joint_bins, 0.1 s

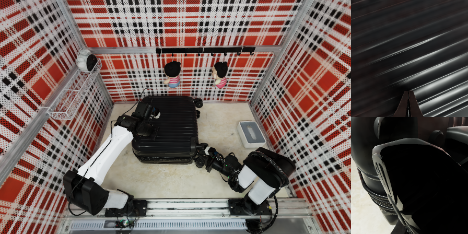R joints 35 97 3 84 -16 -5, 244 -78 101, 62 77 -18, 78 -63 1, 8. L joints -22 79 77 -60 4 0, 306 167 231, 40 -24 -88, -40 -91 7, 0. Camera -121 55 878, 64 0 -77, -1 -100 -1

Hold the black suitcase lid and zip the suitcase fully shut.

122 130 130 127 117 126 0 128 128 128 128 128 128 2
